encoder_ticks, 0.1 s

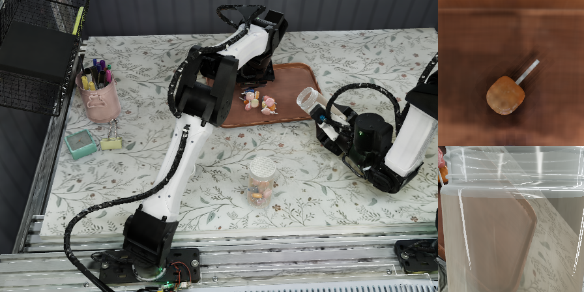R joints 38 108 18 78 21 -40, 344 -112 73, 94 27 -19, 33 -65 68, 53. L joints -30 144 128 -59 -14 -35, 498 69 38, 37 10 -92, 13 -99 -6, 21. Camera -399 182 861, 64 -3 -77, -4 -100 0
2477,3280,2257,2935,2288,1592,53,1708,3681,3509,1376,1884,1648,21

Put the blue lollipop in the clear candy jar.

2477,3280,2257,2935,2288,1592,13,1712,3583,3458,1406,1949,1798,16
